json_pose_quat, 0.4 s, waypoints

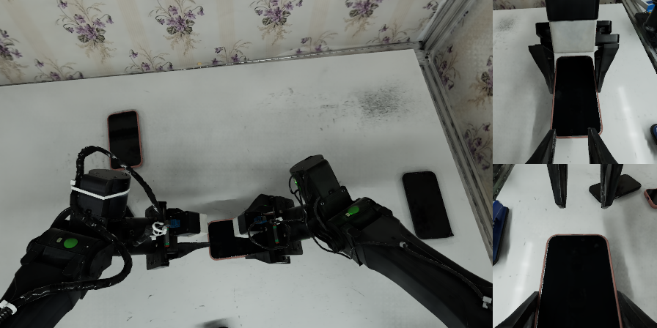R 293 -35 93, 2 79 -61, 100 0 3, 75. L 296 52 144, 1 -83 -56, -100 1 -4, 32. Camera 174 -15 761, 37 -5 -93, -13 -99 0
{"right": {"position": [0.293, -0.035, 0.093], "rotation": [0.302, -0.631, -0.638, -0.322], "gripper": 0.075}, "left": {"position": [0.296, 0.052, 0.144], "rotation": [0.319, 0.614, -0.637, 0.341], "gripper": 0.032}}

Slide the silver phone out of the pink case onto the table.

{"right": {"position": [0.293, -0.034, 0.094], "rotation": [0.304, -0.631, -0.637, -0.323], "gripper": 0.055}, "left": {"position": [0.298, 0.053, 0.133], "rotation": [0.318, 0.624, -0.633, 0.330]}}
